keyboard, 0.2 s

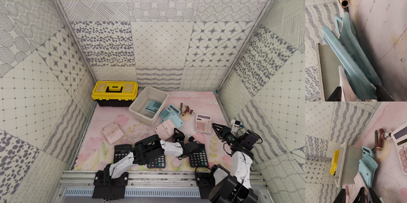R 384 691 370, -47 23 85, 39 92 -3, 30. L 162 835 400, -16 29 94, -12 94 -31, 48. Camera 883, 0 77 64, 100 0 0

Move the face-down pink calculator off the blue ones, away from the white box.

L> f1
